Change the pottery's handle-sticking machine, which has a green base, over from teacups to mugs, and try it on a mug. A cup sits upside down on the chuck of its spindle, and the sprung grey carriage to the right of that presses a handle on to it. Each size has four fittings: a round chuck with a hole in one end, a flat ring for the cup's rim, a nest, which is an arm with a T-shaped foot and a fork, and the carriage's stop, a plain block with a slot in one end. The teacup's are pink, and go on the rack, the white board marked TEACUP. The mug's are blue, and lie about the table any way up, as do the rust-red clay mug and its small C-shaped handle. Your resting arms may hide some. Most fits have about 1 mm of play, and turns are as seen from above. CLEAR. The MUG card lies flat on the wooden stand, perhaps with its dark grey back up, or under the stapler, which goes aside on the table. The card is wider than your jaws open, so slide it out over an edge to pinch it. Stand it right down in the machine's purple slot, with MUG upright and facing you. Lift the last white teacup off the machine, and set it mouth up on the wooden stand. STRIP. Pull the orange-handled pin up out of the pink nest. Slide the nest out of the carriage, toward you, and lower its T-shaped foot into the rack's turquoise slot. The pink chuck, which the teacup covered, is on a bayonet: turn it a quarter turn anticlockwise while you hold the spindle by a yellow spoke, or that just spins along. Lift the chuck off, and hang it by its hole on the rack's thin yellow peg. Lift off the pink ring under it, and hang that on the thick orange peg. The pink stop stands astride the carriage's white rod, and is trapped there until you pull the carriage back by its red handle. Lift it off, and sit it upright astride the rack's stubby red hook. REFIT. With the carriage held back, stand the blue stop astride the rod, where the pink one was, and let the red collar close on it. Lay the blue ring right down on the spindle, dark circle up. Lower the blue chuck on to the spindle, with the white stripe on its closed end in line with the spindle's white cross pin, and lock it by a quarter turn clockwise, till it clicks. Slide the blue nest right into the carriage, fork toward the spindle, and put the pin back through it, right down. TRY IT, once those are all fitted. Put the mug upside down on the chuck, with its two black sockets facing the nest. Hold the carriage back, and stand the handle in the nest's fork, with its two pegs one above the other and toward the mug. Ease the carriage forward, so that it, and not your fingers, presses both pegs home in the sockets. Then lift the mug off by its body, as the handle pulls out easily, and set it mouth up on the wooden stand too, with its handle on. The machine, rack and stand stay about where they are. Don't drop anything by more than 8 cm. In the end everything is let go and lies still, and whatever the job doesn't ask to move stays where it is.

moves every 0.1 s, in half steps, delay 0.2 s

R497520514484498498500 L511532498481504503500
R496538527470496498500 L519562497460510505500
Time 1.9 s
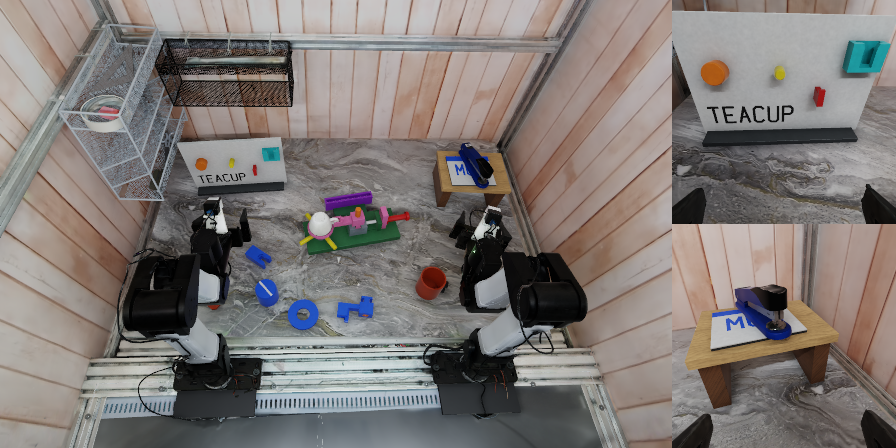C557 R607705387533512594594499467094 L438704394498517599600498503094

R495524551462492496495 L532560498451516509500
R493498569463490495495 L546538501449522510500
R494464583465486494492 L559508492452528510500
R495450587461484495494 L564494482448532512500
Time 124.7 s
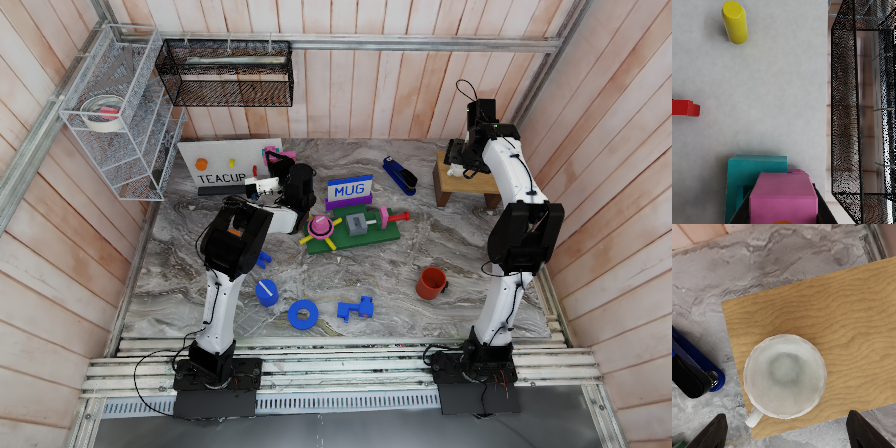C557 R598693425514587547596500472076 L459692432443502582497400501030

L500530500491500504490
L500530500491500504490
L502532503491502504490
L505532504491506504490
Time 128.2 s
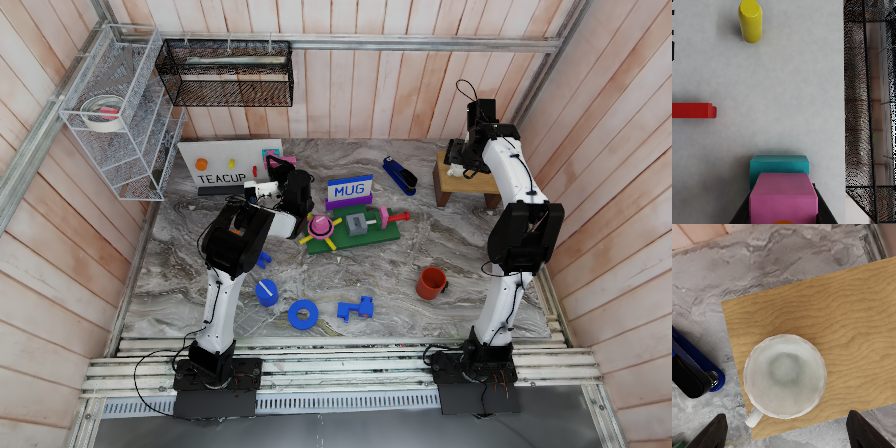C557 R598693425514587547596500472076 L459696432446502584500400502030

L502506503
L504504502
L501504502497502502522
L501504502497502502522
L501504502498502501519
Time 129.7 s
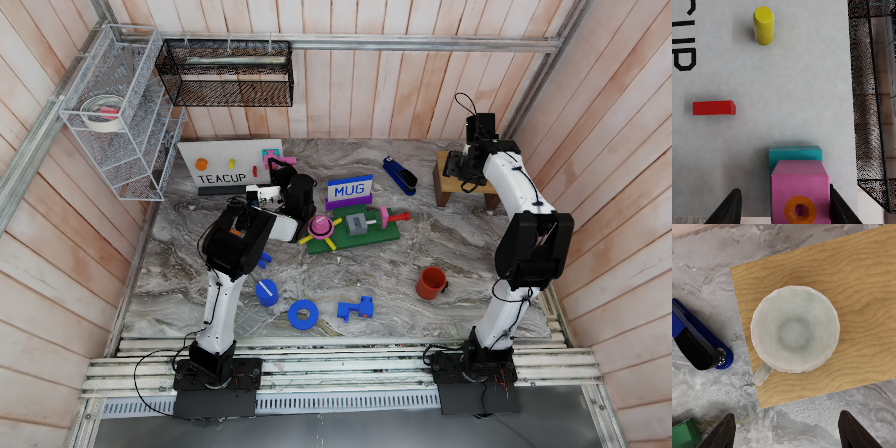C557 R592694415507586551596507475064 L461699427446505584504400508051

R343490436540472546491 L534458432458526552500
R343498440537470550491 L510428453456532560500
R342496441534470552491 L499418469455538566500
R341490440535466556491 L504442481447544573504
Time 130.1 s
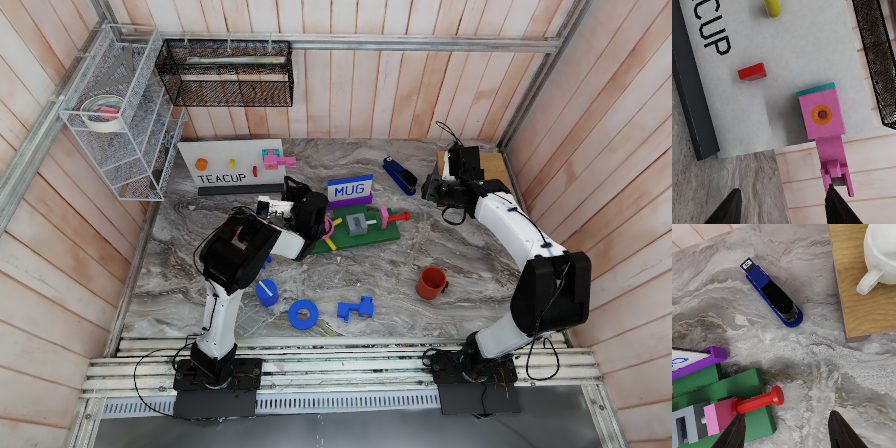C557 R567696398481576563595529493050 L471700415457515589531410530051

R340484438534464559491 L503474483442550579500
R341482432532460563491 L508496483440554583500
R341476430531456566491 L510500482440560583500
R350494429523452561491 L512498478443566578500
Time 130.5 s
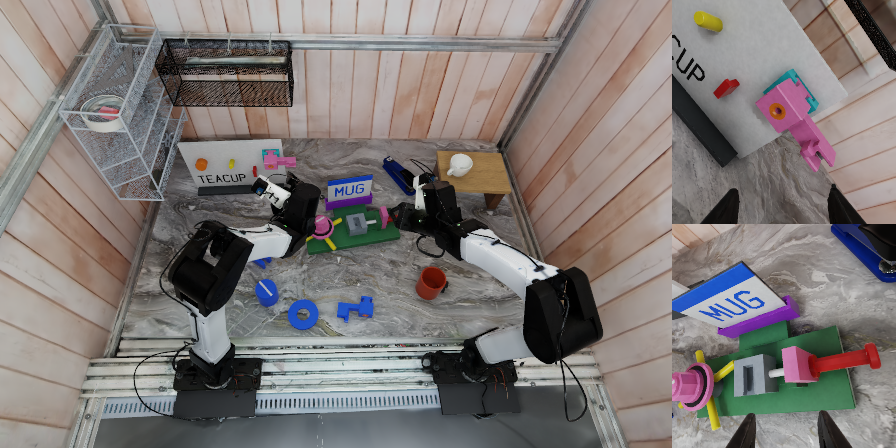C557 R546702386457565563587547511038 L473696414469526591563434540054

R360514429516452557494 L515490478446570574500
R389546451506460542500 L519482478451574568500
R417564468501468531500 L522478476454580564505
R447548492503480522500 L521480467456586557506
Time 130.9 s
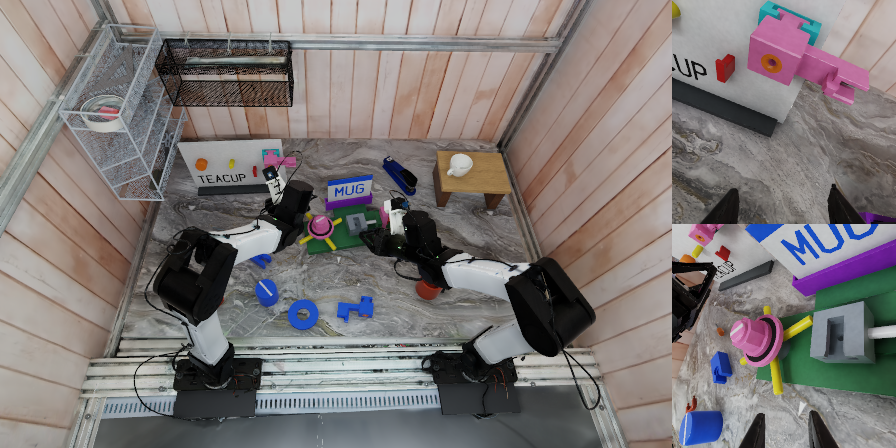C557 R525711373430549552569566531028 L475704410484550585593479530054

R464534504504486517500 L520482461457590555500
R476502504507490514500 L521478452460596548500
R482486502508494512500 L525472450461600540500
R488474503508496512500 L528466444465606530500
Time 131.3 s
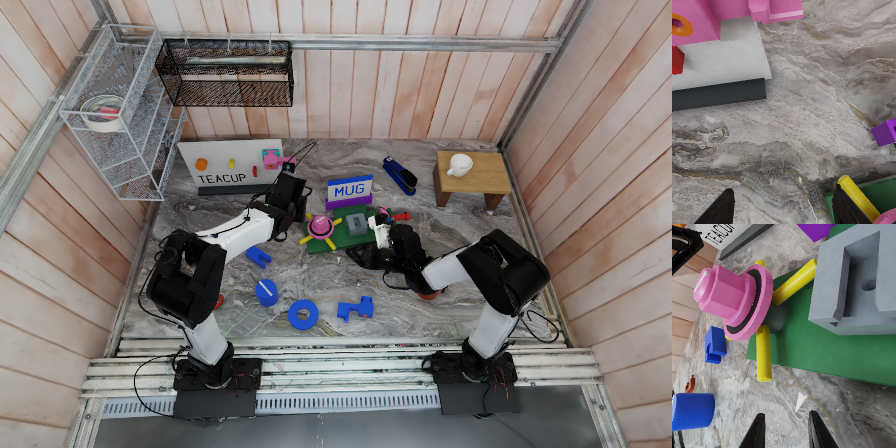C557 R518726371423548542562571533028 L479710403500574567598514483059

R489478502507496510500 L529464438468610524500
R491482501505496508500 L533464433470614513500
R493486500504496507500 L537466428472616504500
R496490501 L541464432476618492500
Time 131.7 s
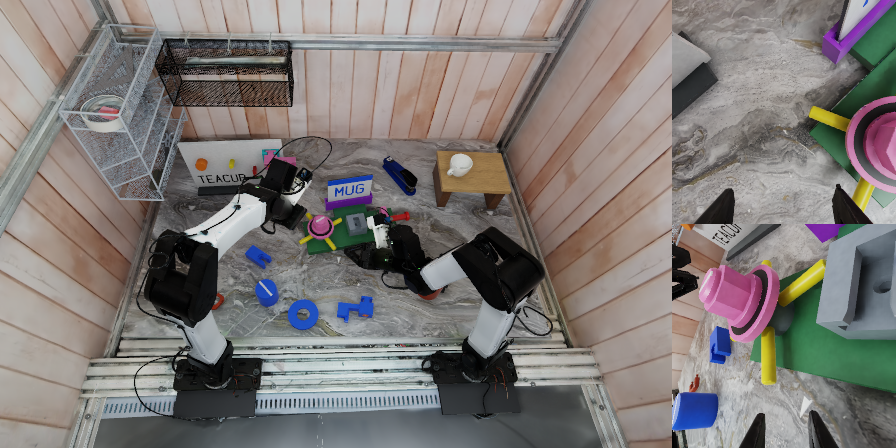C557 R518724371421545542560572535028 L482709394516587547578518440059

R497496499 L546462432478618481500
L550456453488612467500
L554450469493606457500
R500504500 L556466501501588454500
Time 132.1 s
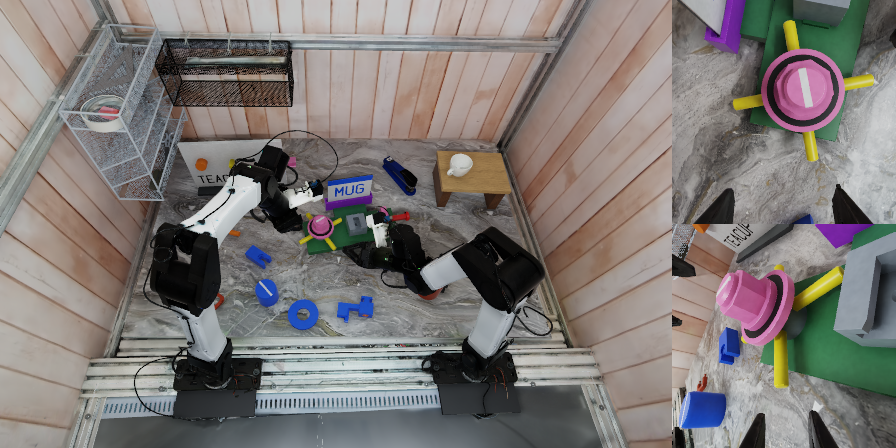C557 R517722371419542542557573537028 L486706384536592517534503406059

R502504499 L556482523505574453500
R502504499 L548502529504552462500
L539512530502536470500
L527496518506520480500
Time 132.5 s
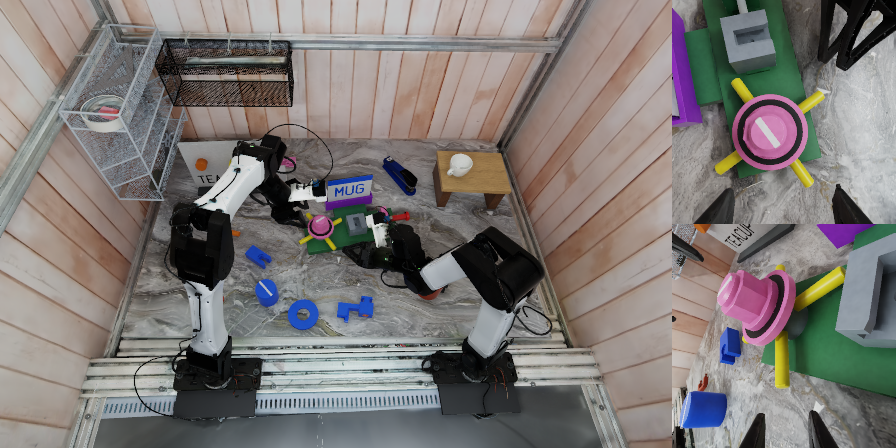C557 R516722371419542541557573537028 L492705386555583494493497400059

L517480511506510484500
L511468505507504488500
L509466506508502490500
L507470507506500491500
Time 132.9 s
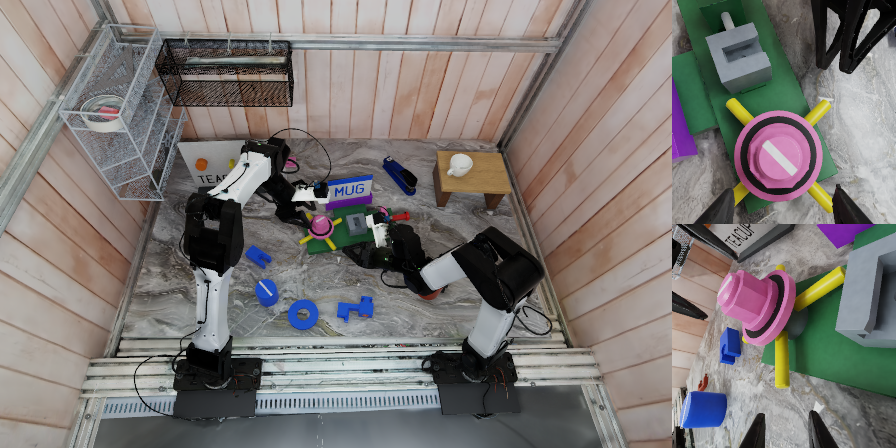C557 R516722371419542541557573537028 L495710387560579485481496402059

L505472508507498493500
L505474508506498494500
L503478508505498497500
L502480506505498497500
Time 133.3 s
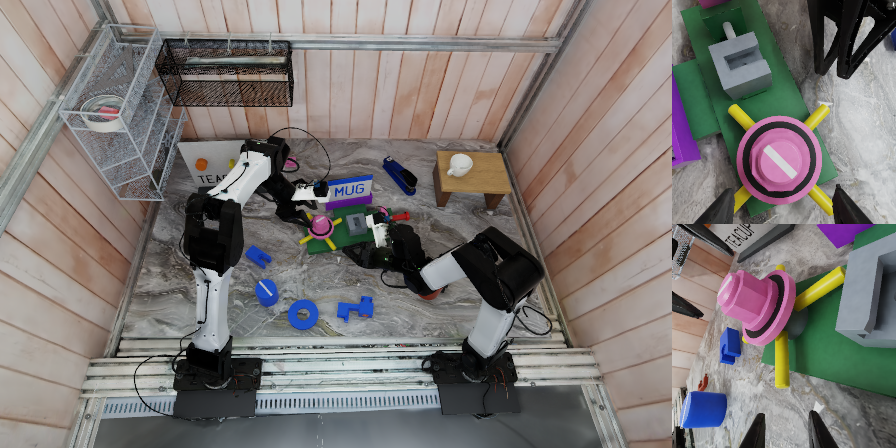C557 R516722371419542541557573537028 L496709388561578485481497402059

L501486502
L499490498
L499492498
L499494498
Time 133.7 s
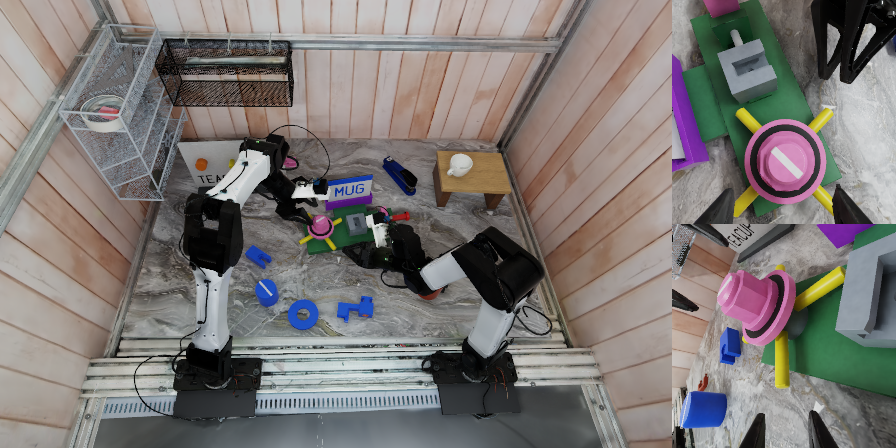C557 R516722371419542541557573537028 L496707388563577487481499402059

hold
L499504498
L499506498
L499506498
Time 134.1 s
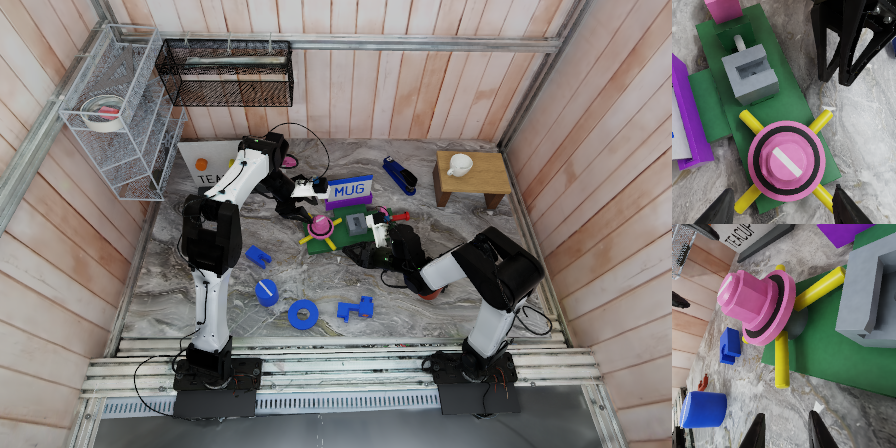C557 R516722371419542541557573537028 L496705388563577488481501402059

L500506500
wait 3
R482504505503500501500 L508518497
R469508508505498504500 L516530495
R468506509505498504500 L516528495499500503500
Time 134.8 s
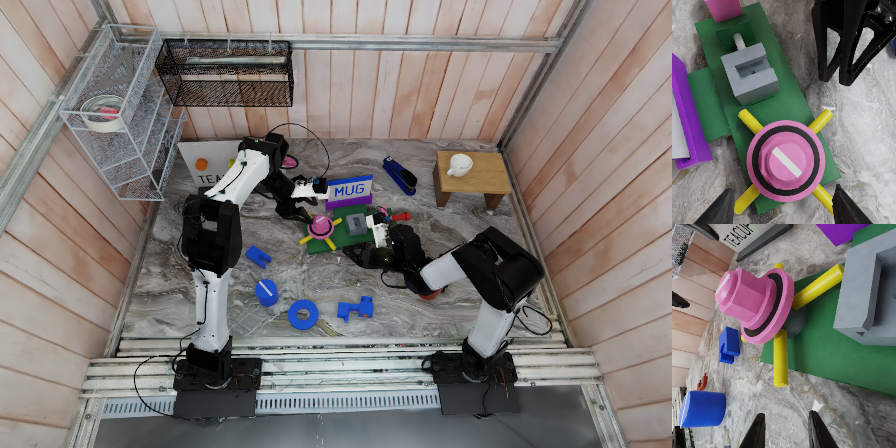C557 R517723371419543541557573536028 L496706388563577488481500402059

R462490518508498509500 L519522500
R460474526512498511500 L524516501
R459472529512500511500 L523520499
R468474521511500509500 L516514499
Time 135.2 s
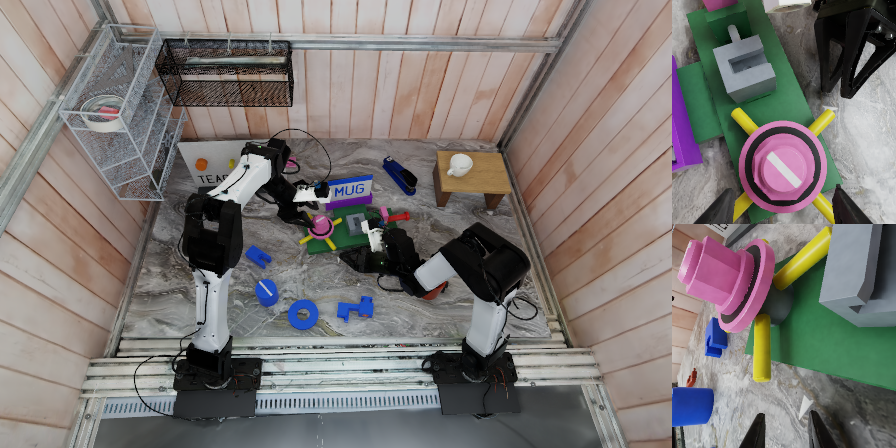C557 R514728370420545539558573535028 L497710388563577488482498402060

R472478516510500508500 L513512501
R473480518509500506500 L513514501
R470482520509500506500 L513516498
R473480518507500507500 L513514498
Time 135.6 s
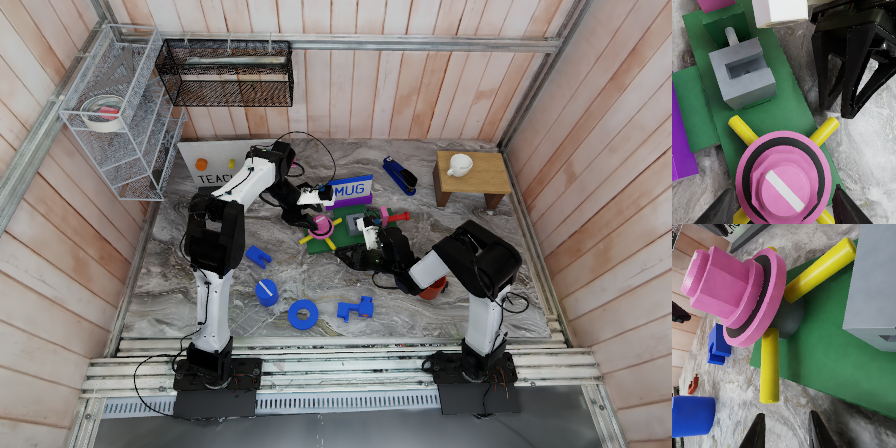C557 R511728372419544539557573537028 L499712387563577488483499402060

R477480515507500507500 L512514500
R477480520507502507500 L512514500
R480480520508502504500 L509514499
R481480522508504504500 L506512498
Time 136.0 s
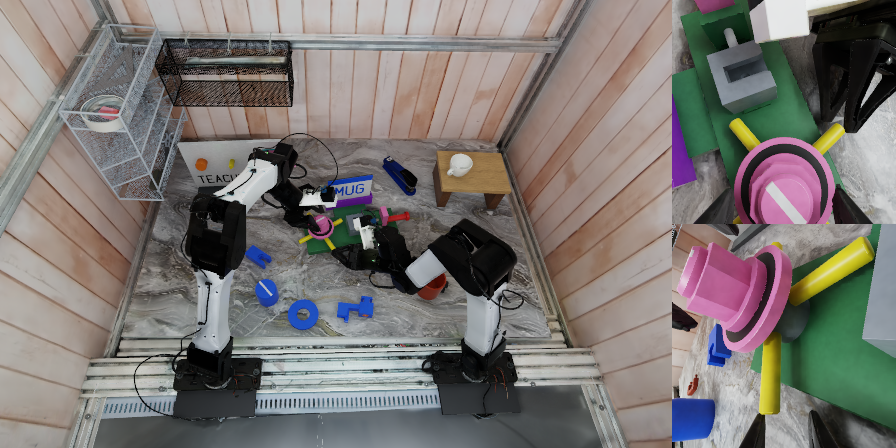C557 R509729372418543538556574537028 L501713387563576488483500402060

R488480525508506504500 L504508499
R490480525508506504500 L504508499
R490480525508506504500 L504508499
R490480525508506504500 L503508498
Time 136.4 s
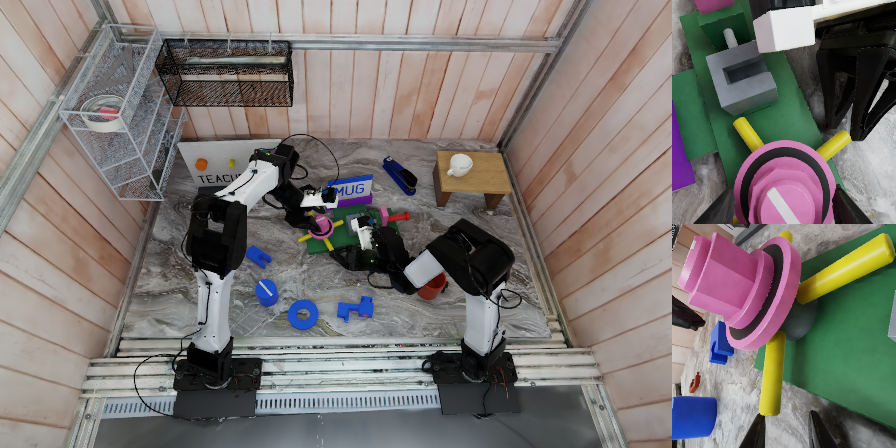C557 R508729372418543537556574538028 L501714387563576488483500402060

R490480525508506504500 L502508499
R492480524508506504500 L500508500
R497480524508506504500 L498508501
R498480526508508504500 L498506501
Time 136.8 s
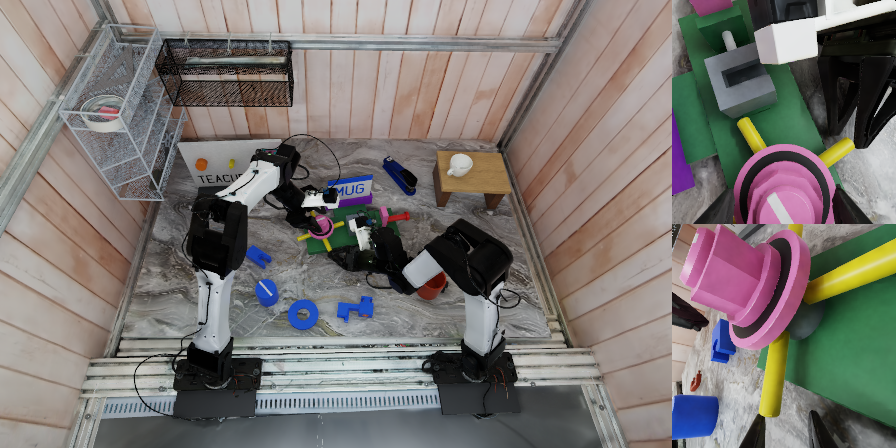C557 R506729371417543536555574539028 L502714387563577488482500402060

R499480524508508504500 L500506500
R499480524508508504500 L500504500
R499480524508508504500 L500504500
R499480524508508504500 L500504500
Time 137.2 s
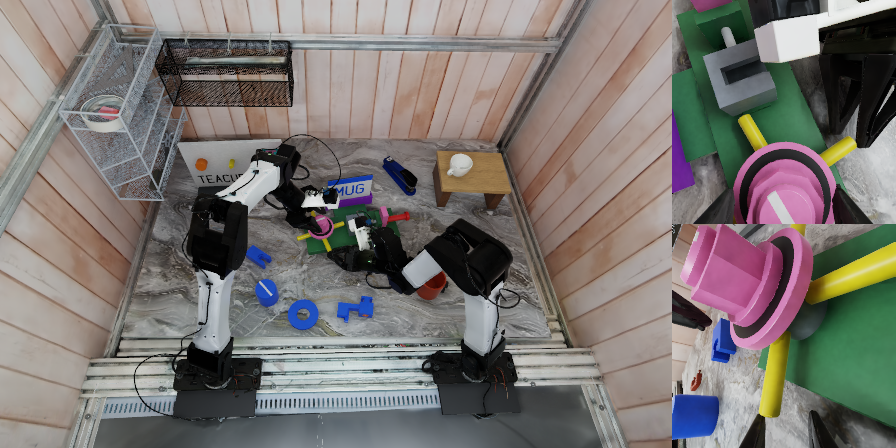C557 R506729371417543536555574539028 L502714387562577489482500402060

R499480524508508504500
R499480524508508504500
R499480524508508504500
R499480524508508504500
R499480524508508504500
R499480524508508504500
R499480524508508504500
R499480524508508504500
R499480524508508504500
R499480524508508504472 L500500500500500500460
R499480524508508504472 L500500500500500500460
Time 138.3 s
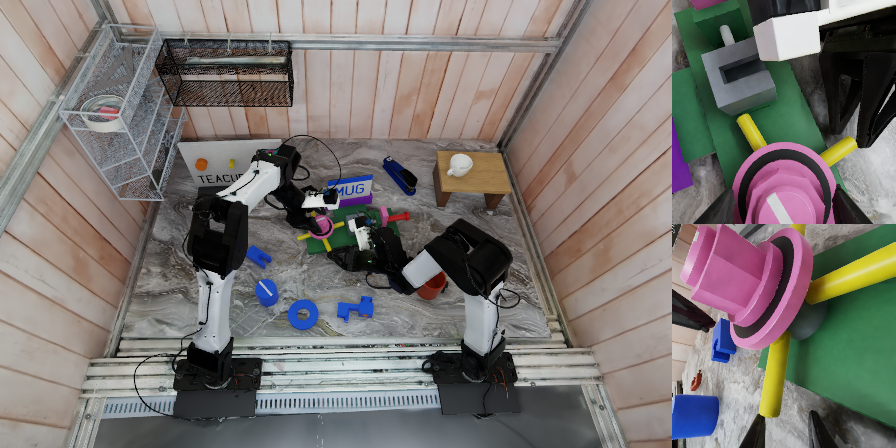C557 R506729371417543536555574539028 L502715387562578488482500402060

R505488530506512501489 L500498500500500500460
R508486533507512500500 L501498502502500499462
R505480530508510502500 L501498502502500499462
R502476525508506504500 L501500502502500499462
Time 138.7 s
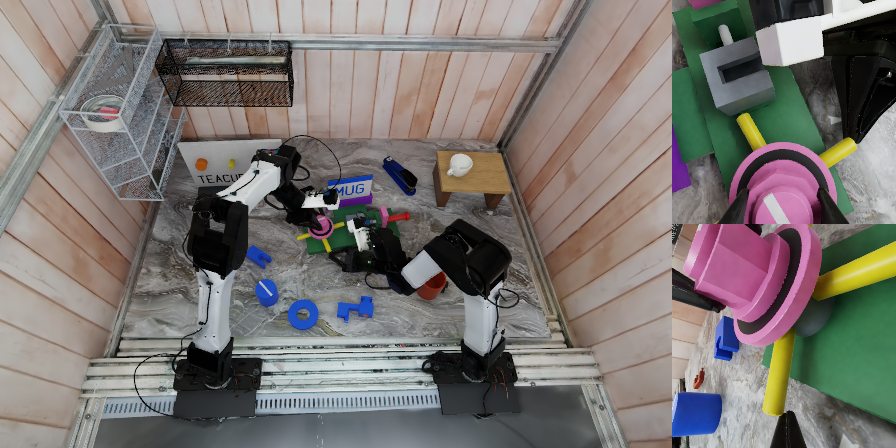C557 R506729371417543535555574539000 L502715387562578488482499402040

R497488499
R495500482498492501500
R494502480498492501500
R496502483498494501500
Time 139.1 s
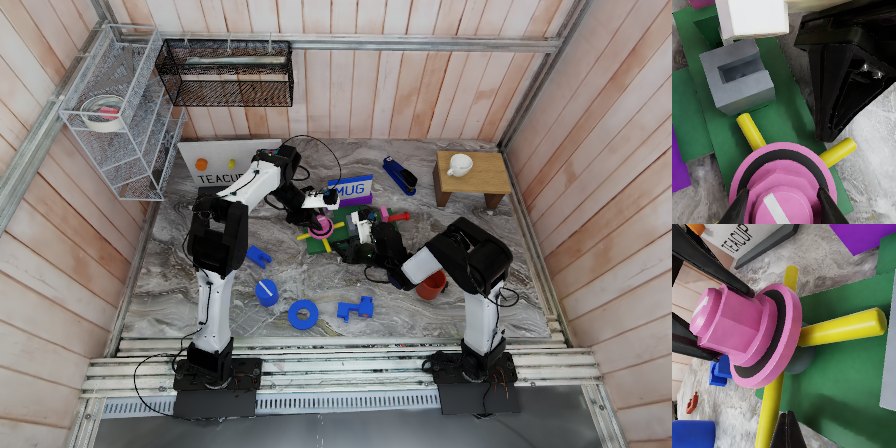C557 R507726377419540544557573538000 L502715387562578488482499402040

R499502484498494501500
R497504485497494499500
R498502489
R498500494
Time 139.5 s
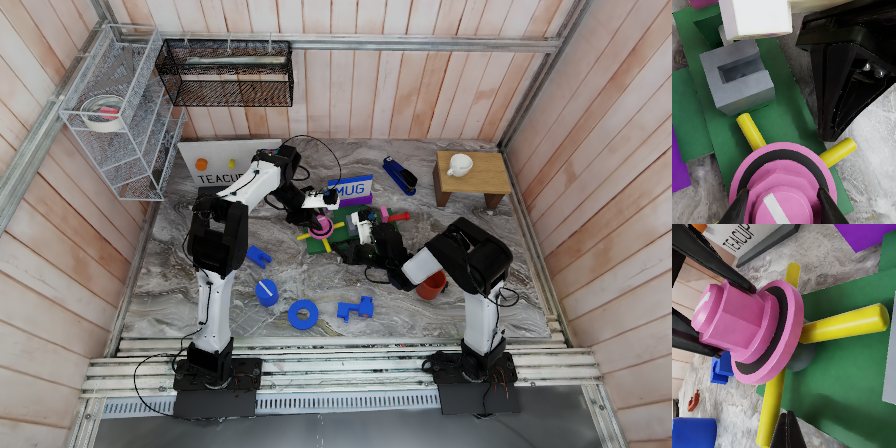C557 R507727376419540542556573538000 L502715387562578488482499402040

R499500496
hold
hold
hold
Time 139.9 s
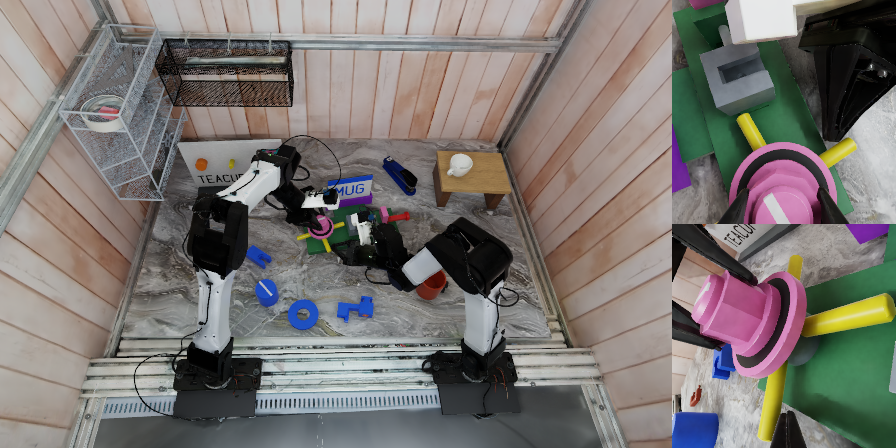C557 R507727376418540541555574539000 L502715387562577488482499402040

hold
R510494493
R521490488
R522488486500508500514
R517488489500516500511
R506492494497528499523
R495494496497538499515
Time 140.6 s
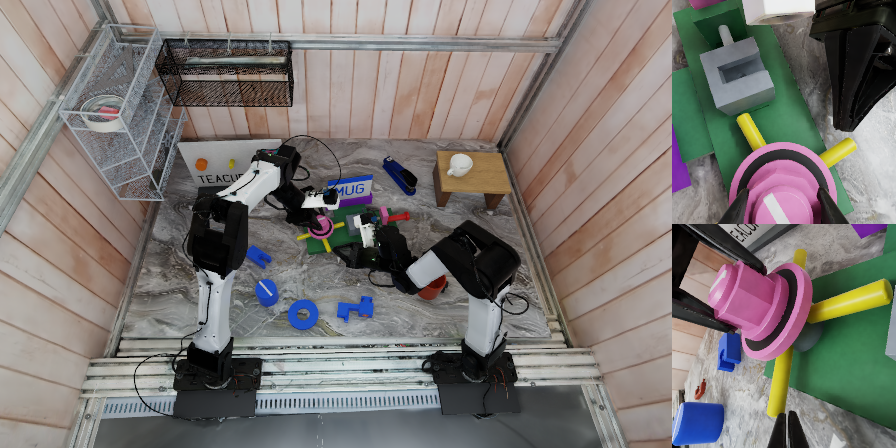C557 R509725372418540541556574538011 L502715387562577488482499402040

R494492502496540501510
R501494509496542501500
R512498518497536502500
R517502522497528499500
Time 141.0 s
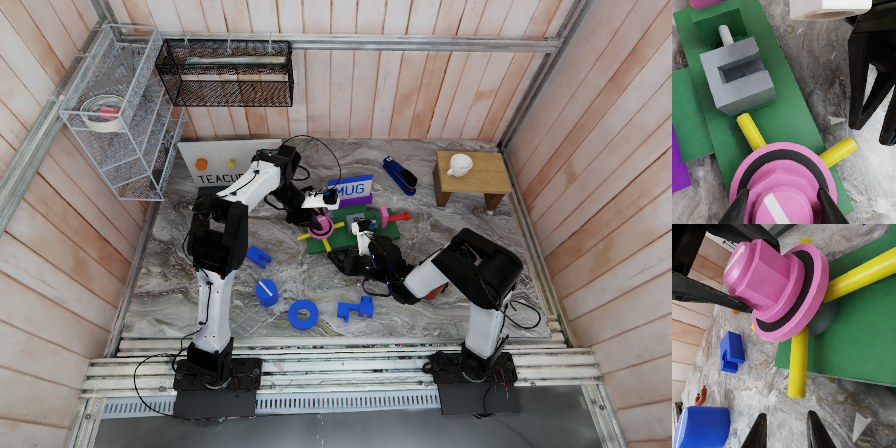C557 R506724368423541549560573532026 L502715387562577488482499402040

R512508526497520499500
R503510527497514499500
R495510525500510500500
R489512527500508500500
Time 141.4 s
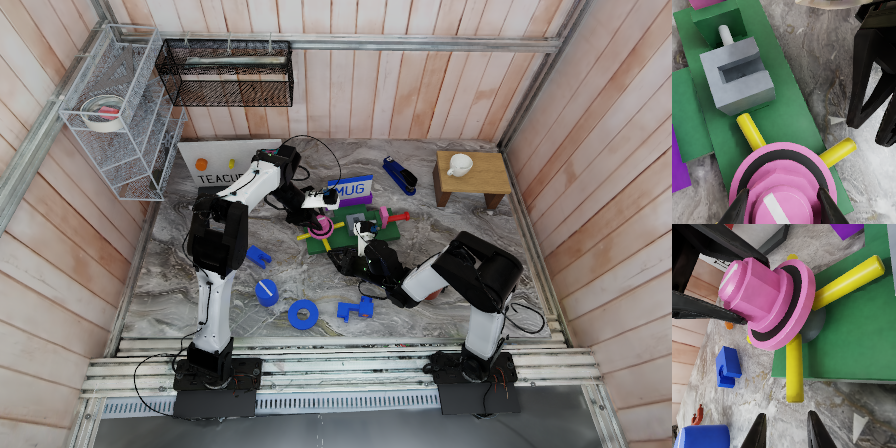C557 R506723369428542556563573526026 L502715387562577488482499402040

R490516525499508498500
R491520523497506499500
R491520523497506499500
R491520523497506499500
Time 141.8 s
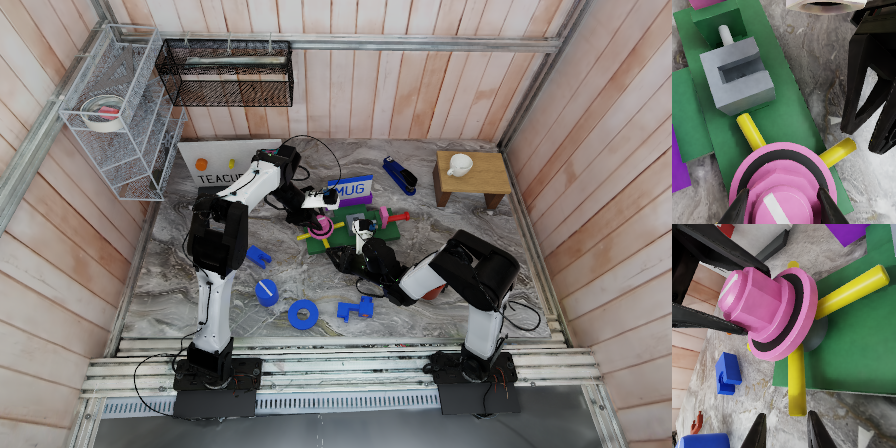C557 R505723371429541557563574526026 L502715387562577488482499402040

R490520521497506499500
R493516519497506499500
R497516517497506499500
R498514516497506499500
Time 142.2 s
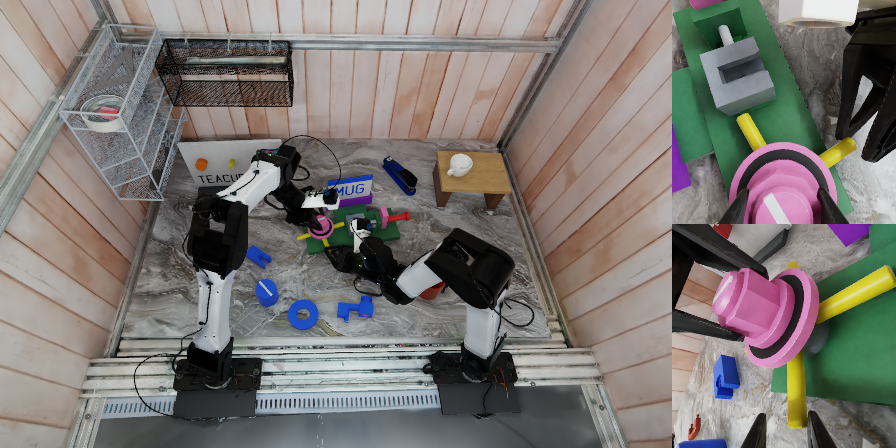C557 R504724372429541557563574525027 L502715387562577488482499402040

R498514516499506498500
R498514516499506498500
R498514516497506499500
R500512512
R503510508
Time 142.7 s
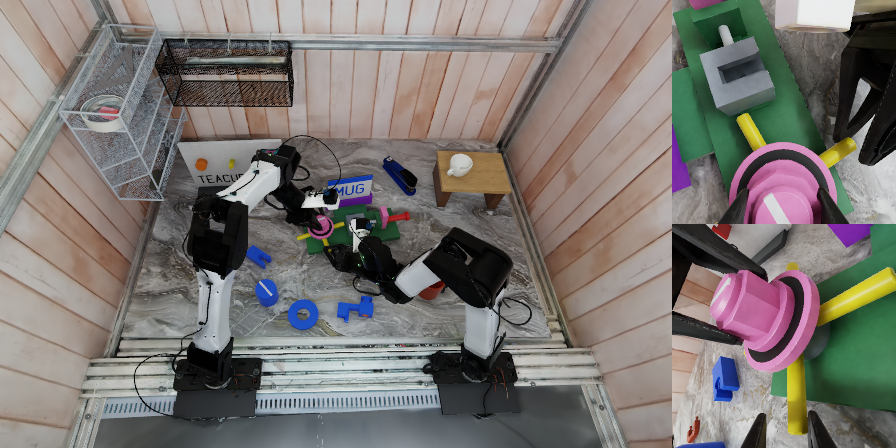C557 R503725373429542557563573525027 L502715387562577488482499402040

R503504505
R502502503
hold
hold
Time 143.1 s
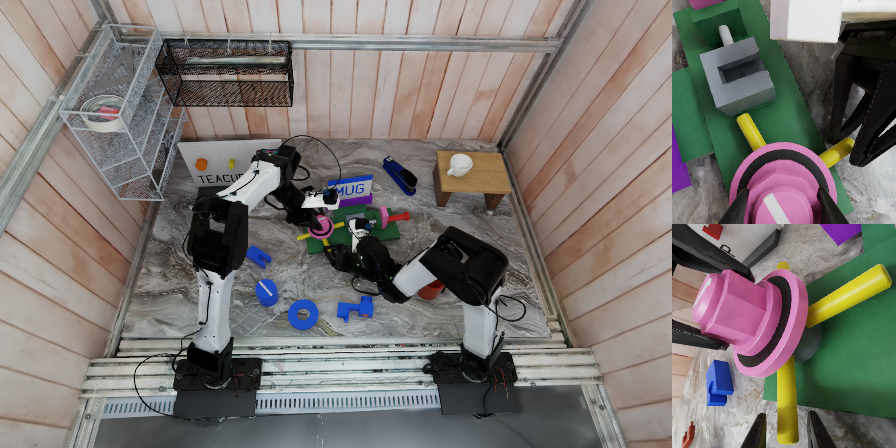C557 R503726374430543558564573523027 L502715387562577488482499402040

hold
R498498501503500501473
R498498501503500501473
R498496501503500501489
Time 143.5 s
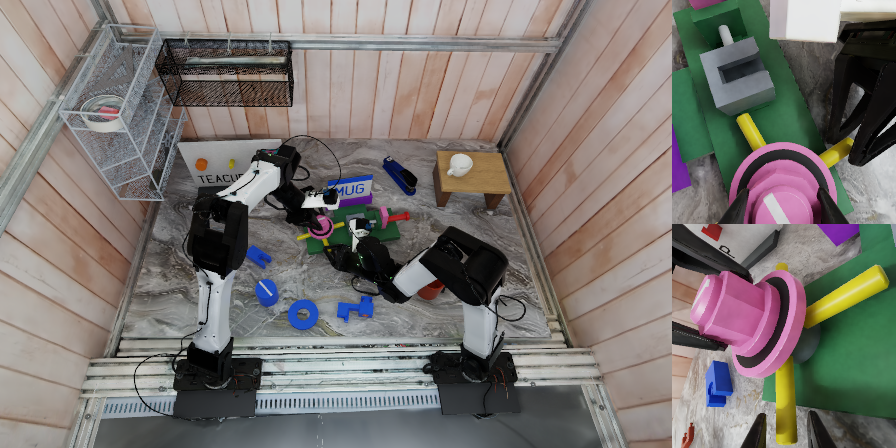C557 R503726374431543558564573523019 L502715387562577488482499402040

R501498502501500502489
R501498502501500502489
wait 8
L500500500500488500490
L498500501500476500490
L499500503498456501490
L502500506498440501490
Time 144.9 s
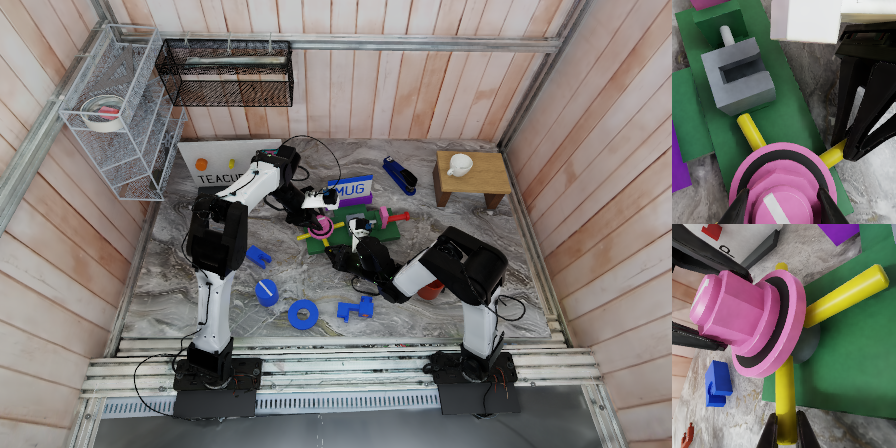C557 R503726374431543558564573523012 L502715387563577491485501401040

L500500507498430504490
L500500507496424505490
L498500508493422504490
L498500508493420504490
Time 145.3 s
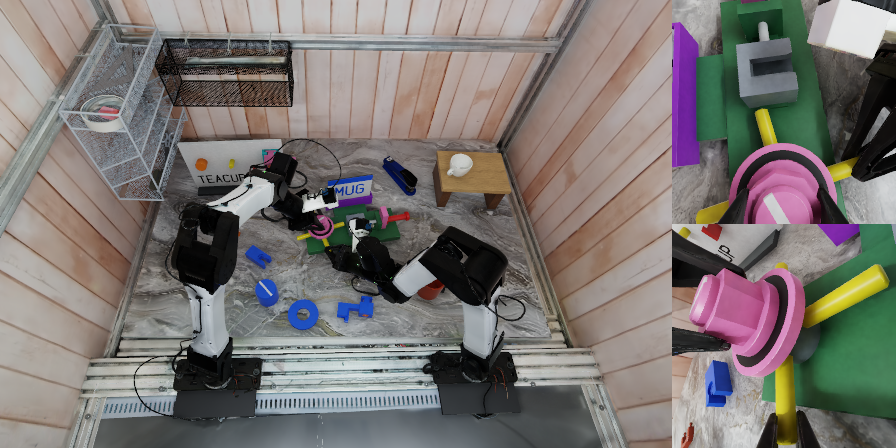C557 R503726374431543558564573523012 L502715388565576508511502401040

L498500508495418503490
L496500505494418502490
L494502506494416502490
L494502506494416502490
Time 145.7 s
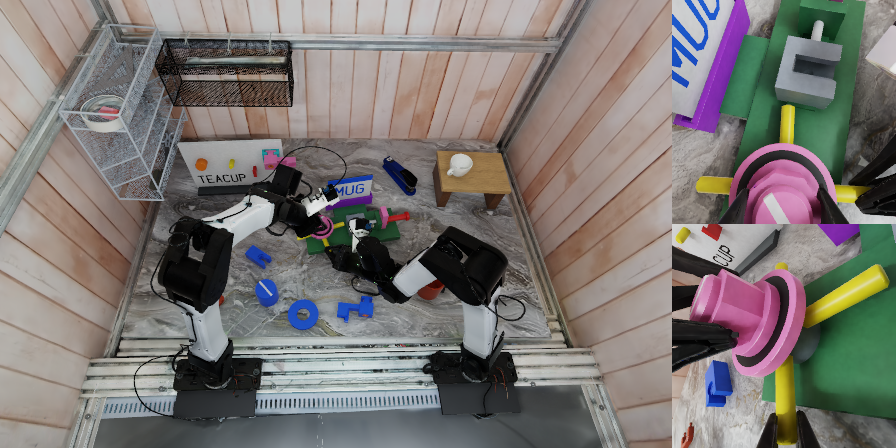C557 R503726374431543558564573523012 L503715389556577531546502411040

L493502504496416501490
L493502504497416499490
L493502504499418498490
L491502504499418498490
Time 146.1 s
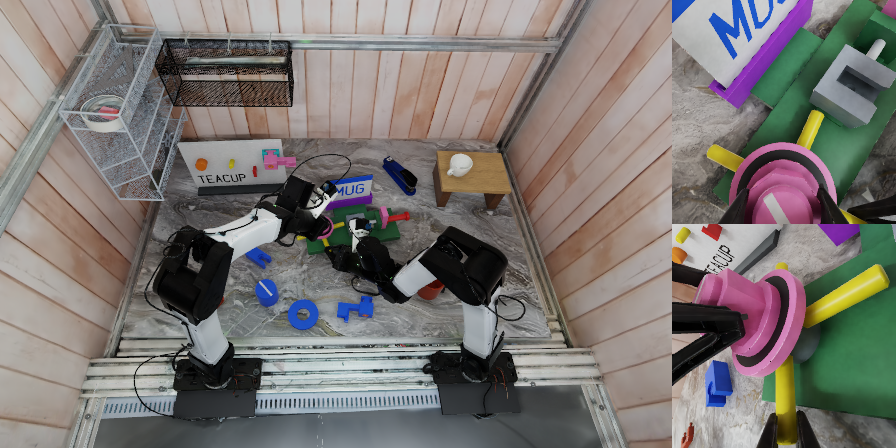C557 R503726374430543558564573523012 L503715391539578548576502435040

L491502504499426498490
L492502503499432498490
L492502503497452499490
L492502503498470501490
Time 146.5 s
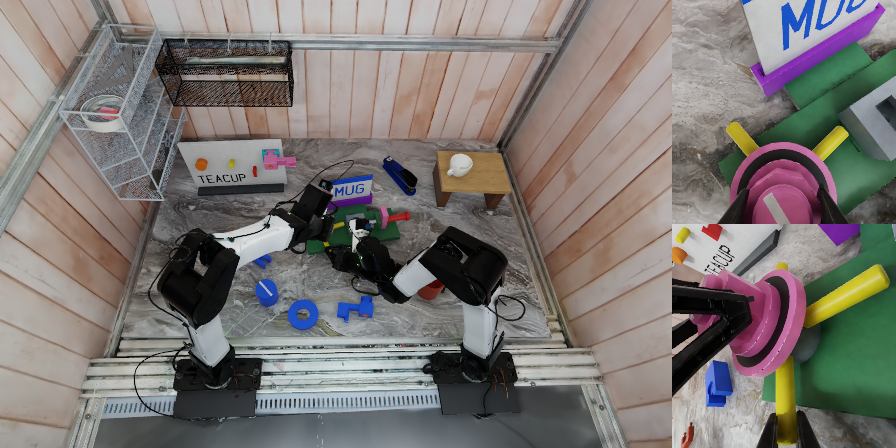C557 R503726374430543558564573523012 L502715392519578560594502467040

L494500502498484501490
L497500502499492503490
L497502502499494506490
L497502502499496506490
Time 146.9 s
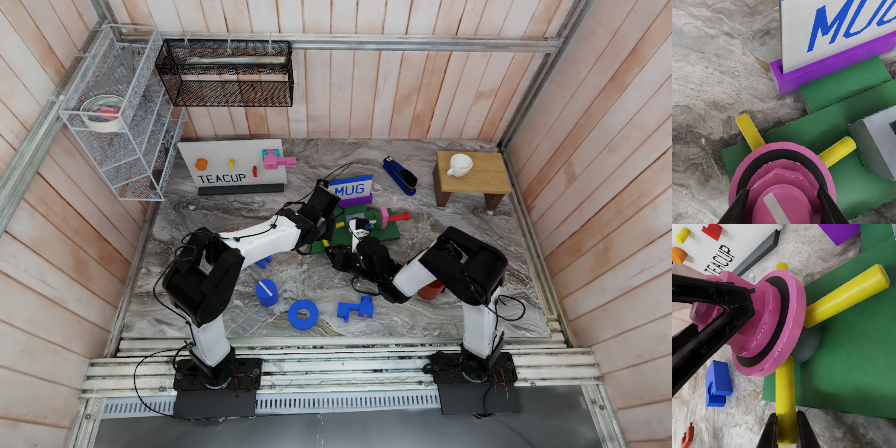C557 R503726374430543558564573523012 L501715393512578562598500481040

hold
hold
hold
hold
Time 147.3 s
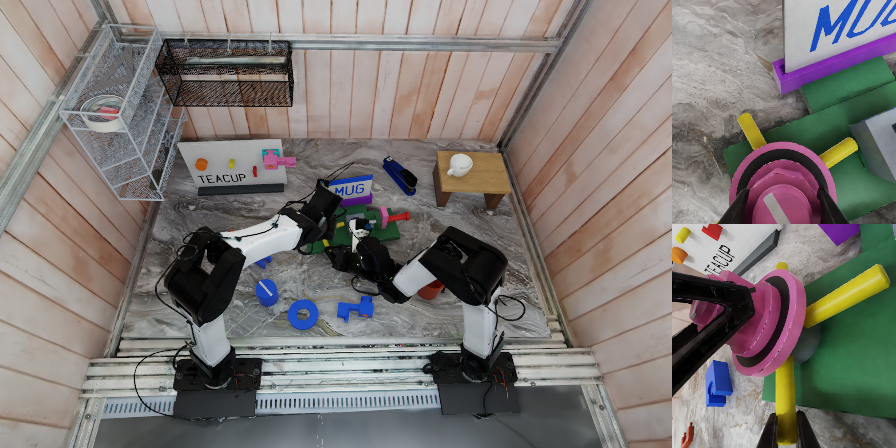C557 R503726374430543558564573523012 L501715393510578561598501482040

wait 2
L500502500501506502490
L502502499501512502490
L502498499503512501490
L502494499503510501490
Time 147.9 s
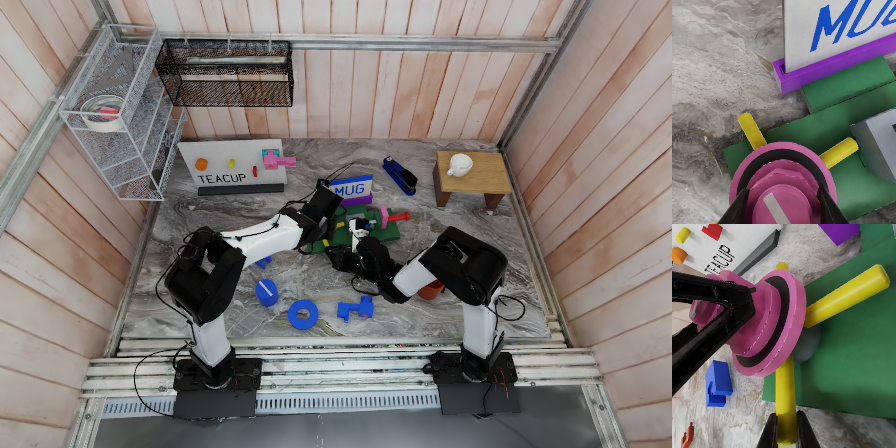C557 R503726374430543558564573523012 L501715393510578561598502482040

R497496499501500502514 L505494497503510498490
R497498499501500502510 L505492497503508498490
R500498500500500500508 L505486497502508496490
L505480497502508496490
